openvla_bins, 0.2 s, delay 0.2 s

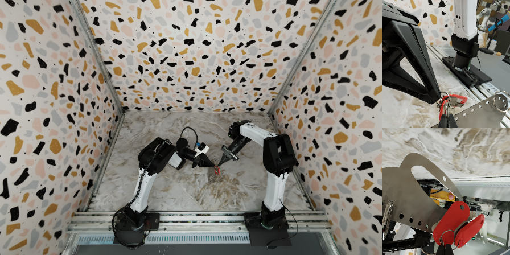R 149 189 817, -66 75 4, 71 64 -29, 2. L 107 194 820, 88 37 -30, -46 52 -72, 2. Camera 874, 3 -64 -76

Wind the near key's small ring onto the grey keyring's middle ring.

128 127 128 129 128 128 0 128 128 128 128 128 128 0
